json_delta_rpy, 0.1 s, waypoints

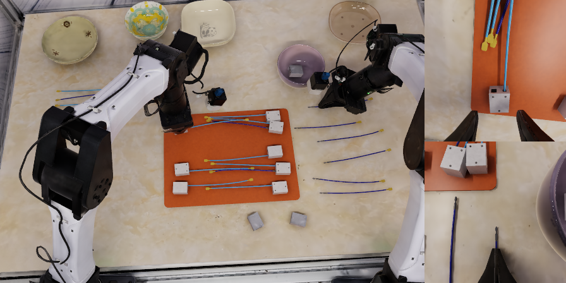R 437 -227 14, -3 57 -82, 100 5 0, 1. L 379 127 45, -1 0 -100, -97 -24 1, 42. Camera 6 12 853, 37 4 -93, 1 -100 -4

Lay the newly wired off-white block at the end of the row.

{"right": {"position": {"x": -2.0, "y": 0.0, "z": 0.0}, "rotation": {"roll": -0.5, "pitch": 0.9, "yaw": 0.6}, "grip": 0.00}, "left": {"position": {"x": 0.2, "y": 0.1, "z": -14.9}, "rotation": {"roll": 0.1, "pitch": -0.1, "yaw": 0.6}}}
